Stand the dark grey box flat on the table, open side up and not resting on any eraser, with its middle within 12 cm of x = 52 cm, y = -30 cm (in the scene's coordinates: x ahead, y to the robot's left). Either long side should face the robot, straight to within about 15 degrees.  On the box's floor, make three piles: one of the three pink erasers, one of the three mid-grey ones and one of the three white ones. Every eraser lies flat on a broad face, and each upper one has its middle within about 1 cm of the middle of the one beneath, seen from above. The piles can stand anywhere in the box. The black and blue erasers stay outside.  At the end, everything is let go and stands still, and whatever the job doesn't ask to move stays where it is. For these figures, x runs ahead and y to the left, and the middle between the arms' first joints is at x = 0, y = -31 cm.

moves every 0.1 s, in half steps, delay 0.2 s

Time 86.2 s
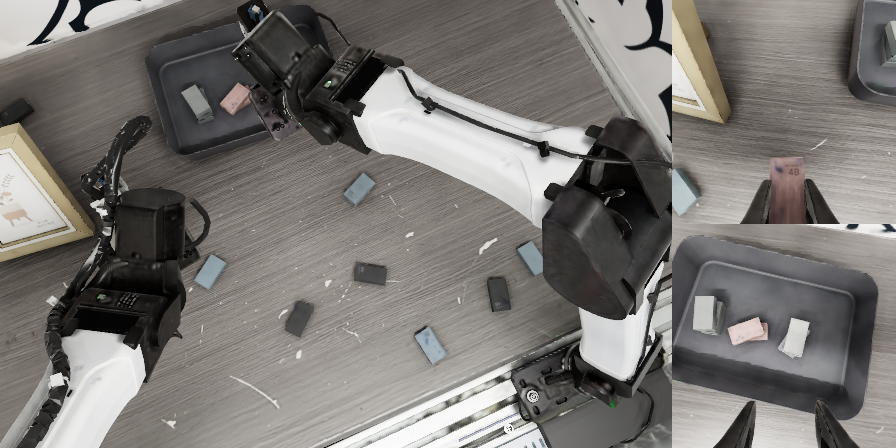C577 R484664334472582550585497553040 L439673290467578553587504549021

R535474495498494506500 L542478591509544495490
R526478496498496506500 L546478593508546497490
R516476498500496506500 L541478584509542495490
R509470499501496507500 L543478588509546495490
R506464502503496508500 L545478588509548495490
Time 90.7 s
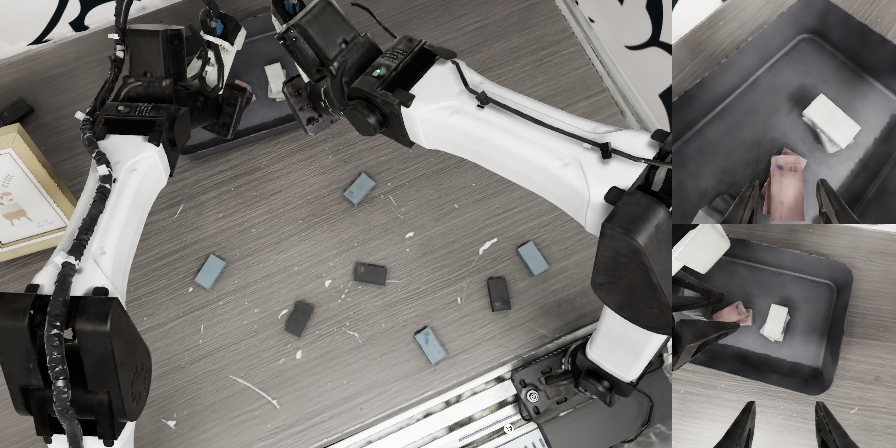C577 R493661334470583547584499555040 L464681343531577556589498454040

L484384482499482502500
L468368458496470505500
L453392430492466503500
L446402423497464503500
L443422420498466504500
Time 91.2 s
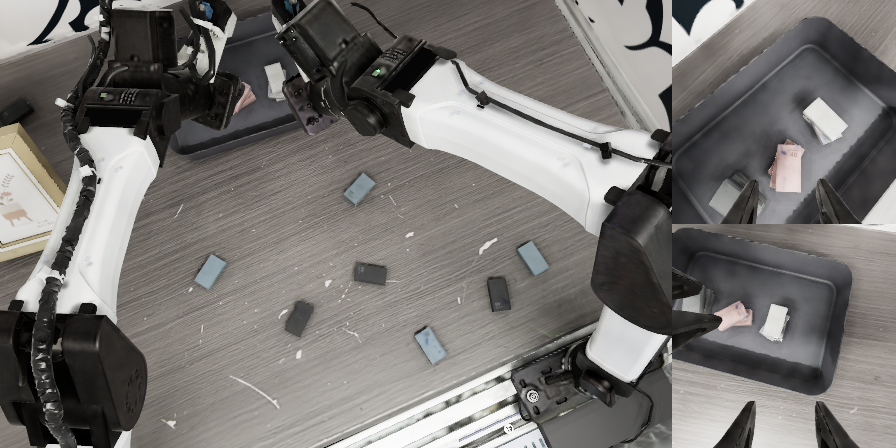C577 R493661334470583547584499555040 L462671340526579556592498460040

L454444450501474503500
L448454459503472503500
L447458456506472502500
L446460443503470503500
L454446461508474501500
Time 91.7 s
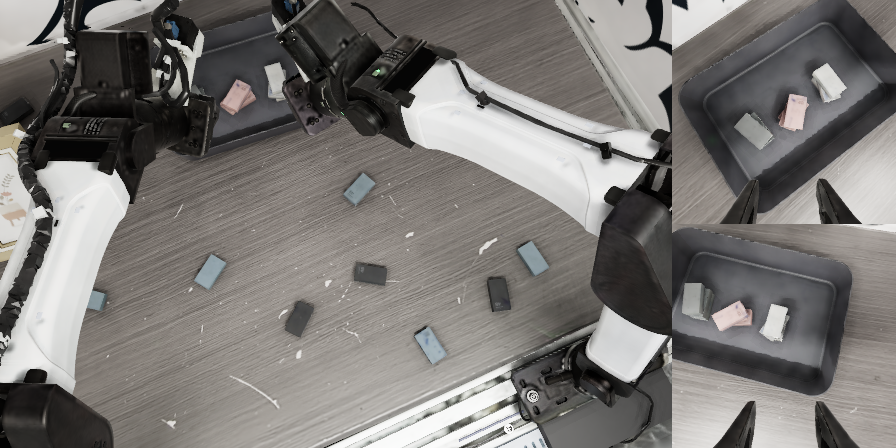C577 R493661334470583547584499555040 L455665326517583553596498473040

L460438477512476503500
L465448481512480503500
L468458478508480501500
L470460479508482501500
L472458484508484501500
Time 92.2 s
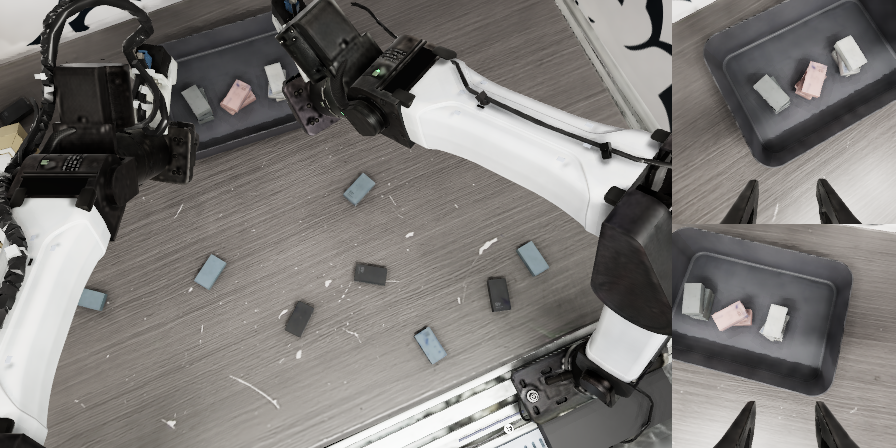C577 R493661334470583547584499555040 L449665317511584553599498484040

L474456489510486502500
L477458493510486502500
L478462491510486502500
L479466489507486503500
L480464491507486503500
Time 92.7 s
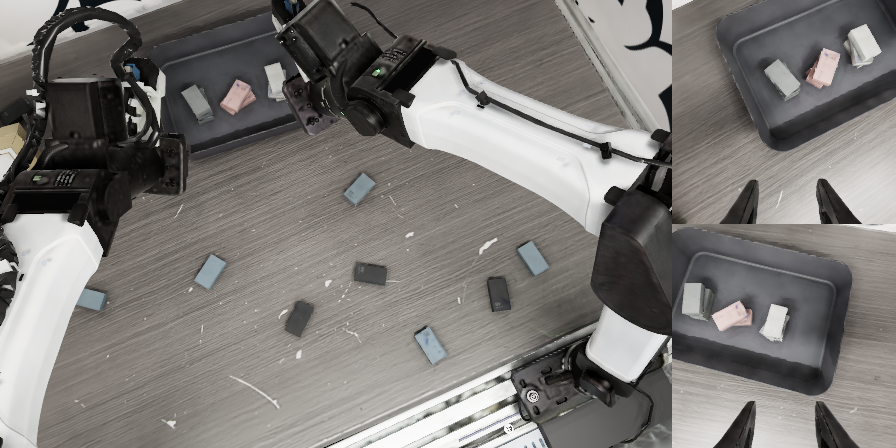C577 R493661334470583547584499555040 L447666314508585552599498489040

L482458497510488502500
L485456500510490502500
L485456500510492502500
L486456503510492502500
L487456501510492502500
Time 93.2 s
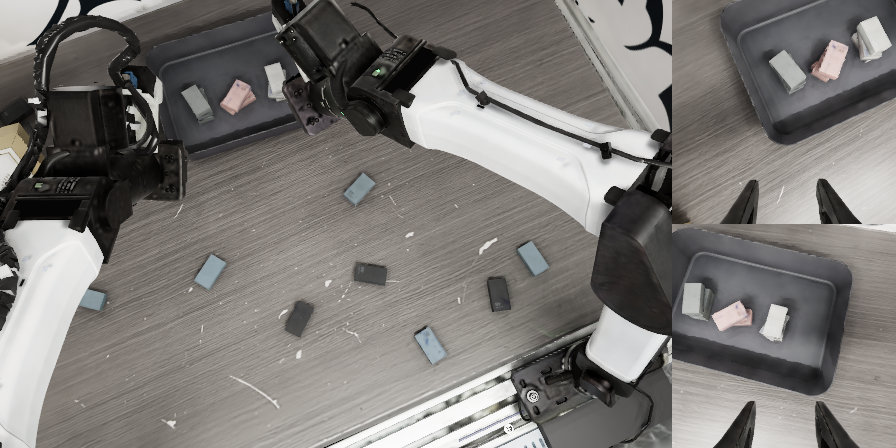C577 R493661334470583547584499555040 L446667312506586551600498492040

L488460502510494502500
L491474501506496502500
L496494500
L499508497
L501510498
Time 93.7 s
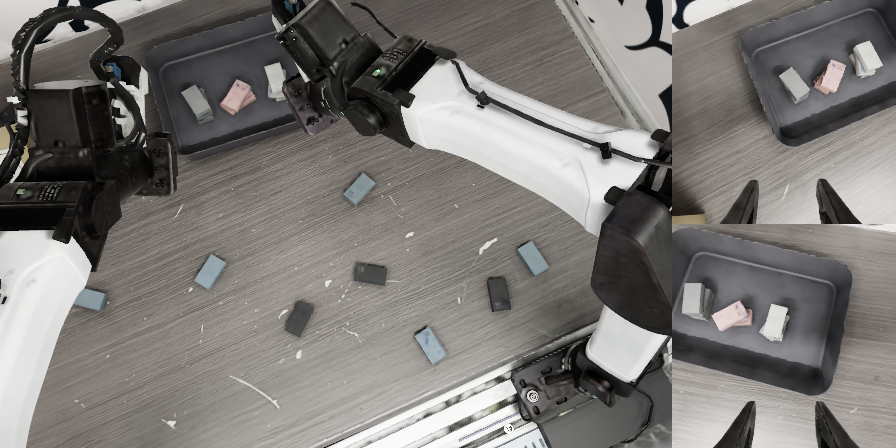C577 R493661334470583547584499555040 L444660313504582556600499495040

L501510498
L501510498
L503510499
L503510499
L503510499
L503510499
L503508499
L503508499
L502508501
L502506501
L502506501
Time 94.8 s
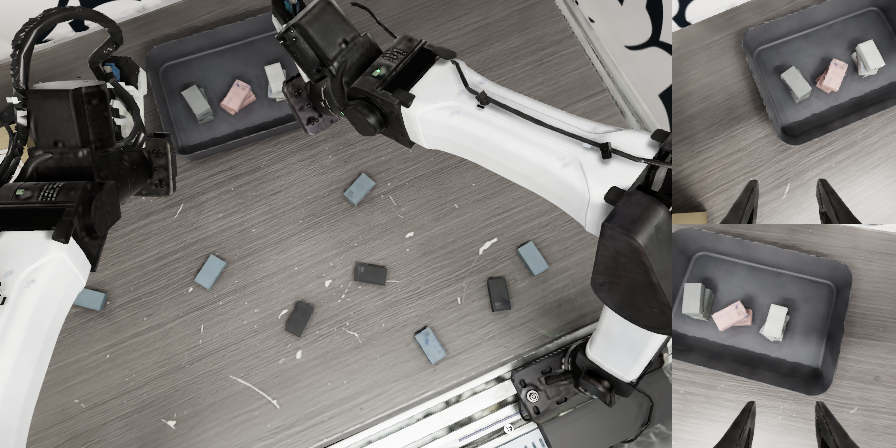C577 R493661334470583547584499555040 L444661313503583556600500495040

hold
hold
hold
hold
hold
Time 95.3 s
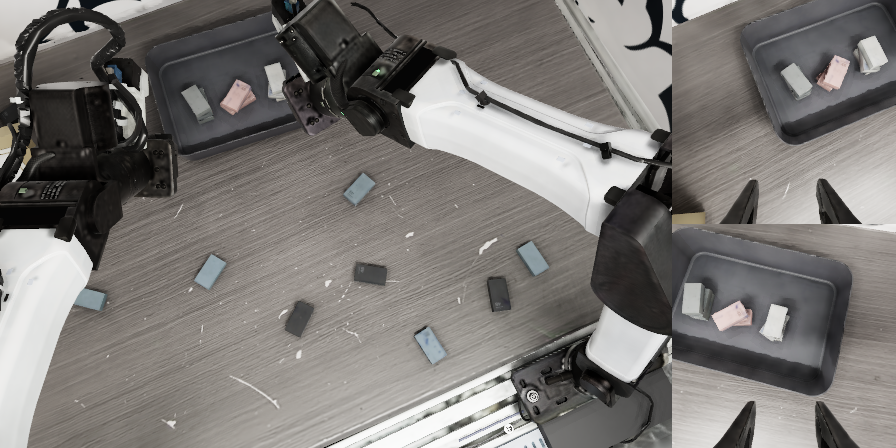C577 R493661334470583547584499555040 L444662312503583555600499495040

hold
hold
hold
hold
hold
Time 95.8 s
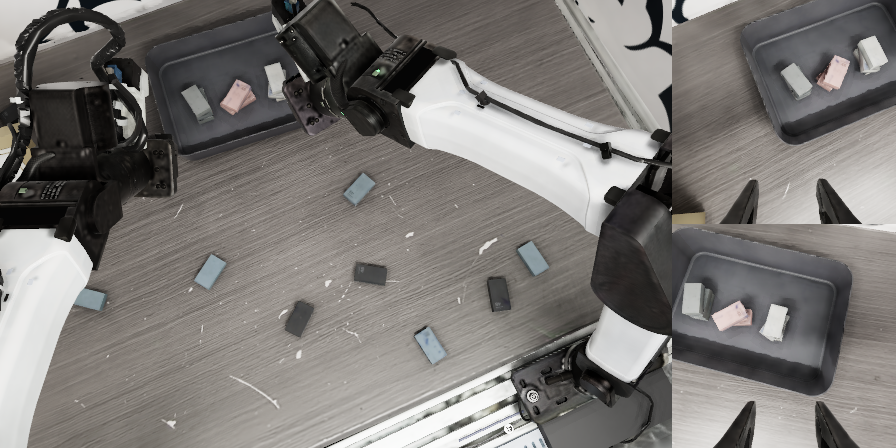C577 R493661334470583547584499555040 L444662312503583555600499495040

hold
hold
hold
hold
hold
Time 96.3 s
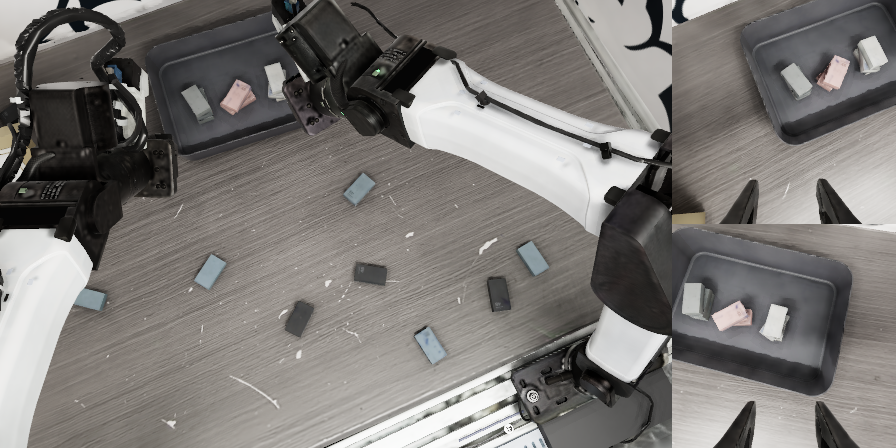C577 R493661334470583548584499555040 L444662312503583555600499495040

done
